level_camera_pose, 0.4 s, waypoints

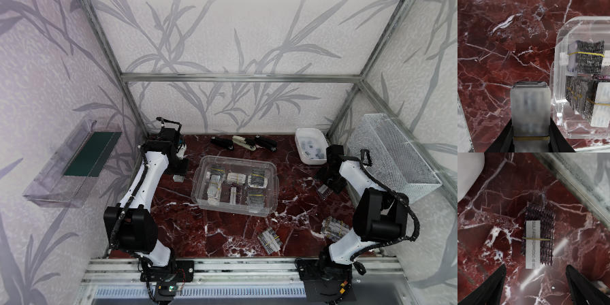R 468 796 457, 24 95 18, 66 -3 -75, 76. L -201 696 462, 4 95 30, 99 0 -13, 36. Camera 883, 1 77 63, 100 -1 0
R617699364524595518566497425076 L450674365504595530599500487036

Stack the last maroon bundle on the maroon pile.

R619703364522596518564500424076 L450674365504595530599500487023
